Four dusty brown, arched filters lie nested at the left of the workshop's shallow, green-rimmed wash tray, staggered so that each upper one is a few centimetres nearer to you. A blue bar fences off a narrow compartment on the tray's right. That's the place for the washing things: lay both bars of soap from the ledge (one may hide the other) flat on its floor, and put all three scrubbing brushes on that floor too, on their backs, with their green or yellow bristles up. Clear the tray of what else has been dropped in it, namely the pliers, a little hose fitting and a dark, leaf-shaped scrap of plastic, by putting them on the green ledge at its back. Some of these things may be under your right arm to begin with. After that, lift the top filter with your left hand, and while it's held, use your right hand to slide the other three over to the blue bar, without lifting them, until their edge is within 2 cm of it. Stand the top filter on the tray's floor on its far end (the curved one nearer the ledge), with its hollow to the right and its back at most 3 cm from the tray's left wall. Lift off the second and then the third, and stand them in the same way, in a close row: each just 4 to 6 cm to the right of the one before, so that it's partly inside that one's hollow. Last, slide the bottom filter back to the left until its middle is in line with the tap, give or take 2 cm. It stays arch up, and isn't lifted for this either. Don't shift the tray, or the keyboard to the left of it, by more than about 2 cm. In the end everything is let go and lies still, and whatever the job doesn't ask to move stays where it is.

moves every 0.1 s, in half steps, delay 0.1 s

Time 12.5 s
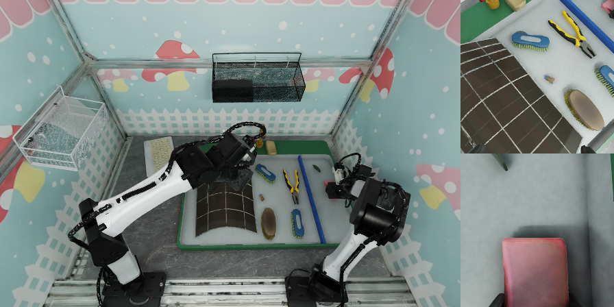C550 R619716375499584554600502499043 L511647351540577549578500437064

R497498505508496498490
R495498503506496499490
R497498503
hold
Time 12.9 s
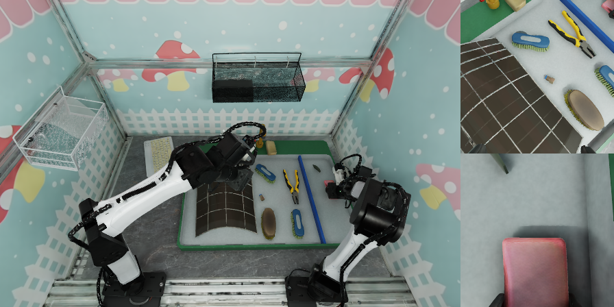C550 R619716376498583556600502500043 L511647351540577549578500437064

hold
hold
R500498498500500500515
R500498498500500500515
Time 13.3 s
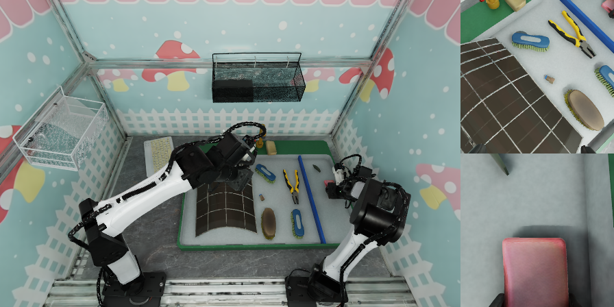C550 R619716376498582557600501501044 L511647351540577549578500437064

R500498498500500500511
hold
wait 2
R499460494
R498420490
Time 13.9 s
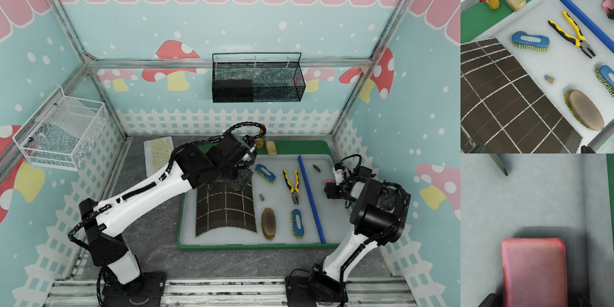C550 R619716376499582557600501501056 L511647351540577549578500437064

R495402505498492500500
R497388531502484498500
R495406560501472496500
R480438568496464499500
